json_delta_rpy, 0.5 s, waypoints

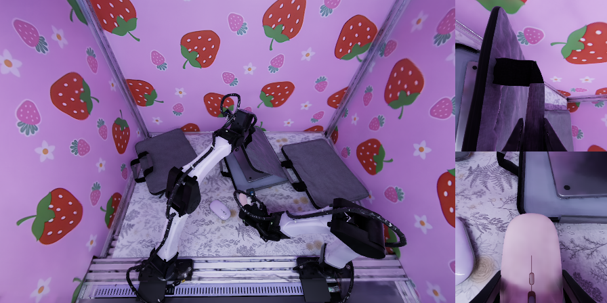R 235 -31 53, 72 20 -66, 28 -96 1, 58. L 531 -25 258, 80 -27 -53, 20 -72 66, 20. Camera -123 63 879, 64 0 -77, -1 -100 -1

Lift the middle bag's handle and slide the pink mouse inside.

{"right": {"position": {"x": 1.0, "y": 0.0, "z": 0.1}, "rotation": {"roll": 0.0, "pitch": -0.4, "yaw": -0.4}, "grip": 0.55}, "left": {"position": {"x": -1.4, "y": 0.5, "z": -3.5}, "rotation": {"roll": 0.6, "pitch": 1.1, "yaw": 0.1}, "grip": 0.15}}
